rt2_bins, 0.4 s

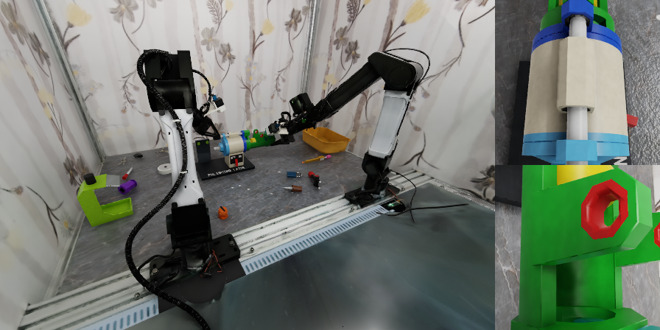R 388 -123 106, 63 52 -57, 68 -2 73, 56. L 397 125 158, -1 -71 -71, -100 0 1, 20. Camera -328 326 430, 80 -37 -48, -42 -91 0

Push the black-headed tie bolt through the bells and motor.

0 128 128 128 127 128 128 214 127 123 128 128 128 128 255
